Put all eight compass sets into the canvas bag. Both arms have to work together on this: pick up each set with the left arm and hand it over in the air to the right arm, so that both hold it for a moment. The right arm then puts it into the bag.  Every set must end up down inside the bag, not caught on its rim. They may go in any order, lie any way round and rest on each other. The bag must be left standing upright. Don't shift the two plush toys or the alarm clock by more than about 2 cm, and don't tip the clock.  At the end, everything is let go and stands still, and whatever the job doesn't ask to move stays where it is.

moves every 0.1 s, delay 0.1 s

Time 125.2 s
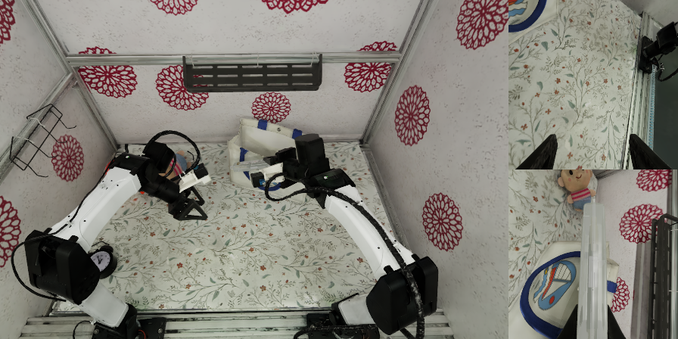C551 R513648383440548564489416553019 L467669350569573497529469409067

R522513553464520513490 L485507513541501528500
R522526552463520511490 L484506516537499525500
R521546548463520508490 L488503519527498518500
R519560545462520505490 L492503519519498513500
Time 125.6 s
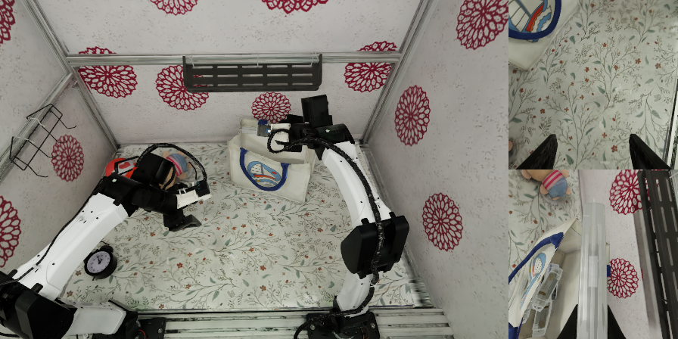C551 R519643405445556563511431571019 L462669347550583525527512405067

R515578535463519501490 L497503517512499508500
R513588528464518497490 L501504512507500505500
R511592513466516493490 L502503509505501503500
R509587505470514492490 L504501507504501502500
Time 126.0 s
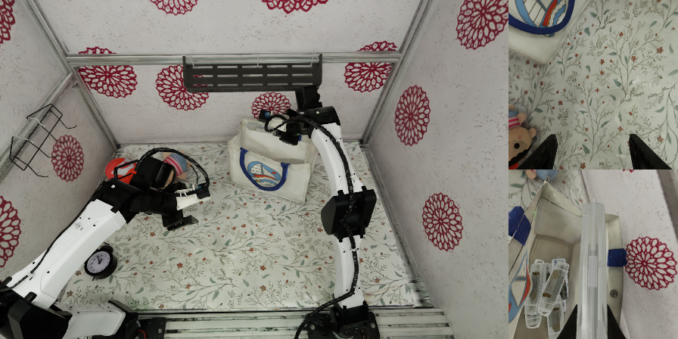C551 R522659420453570553525453585019 L460669350542584534528524407067

R508580495473512490490 L505501506503501501500
R506573491476510490490 L504502505
R503569489479508489490 L502503504
R503569487479507488490 L501504502
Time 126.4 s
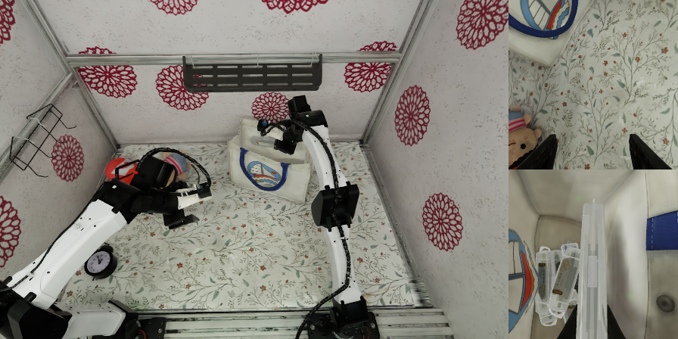C551 R524679422463583541531469590019 L461668351542583537527527408067

R506565487481507488490 L501504501
R509563487482507488490 L501503500
R511553485484506489490 L501502500
R511545487486505490490
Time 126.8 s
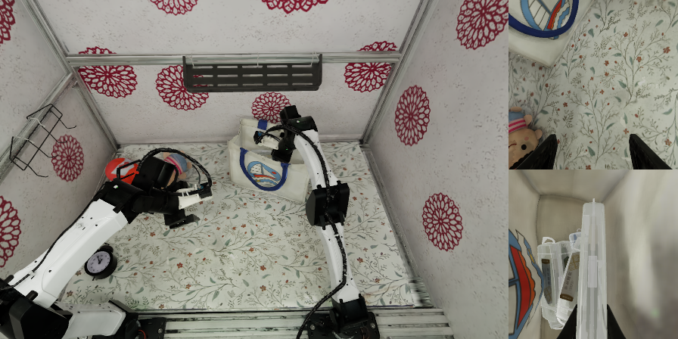C551 R524693421471590532533478592019 L461669352542583537527527408067

R508538488488504492490
R506533489490503494490
R505526489491502495490
R504521490492502495490
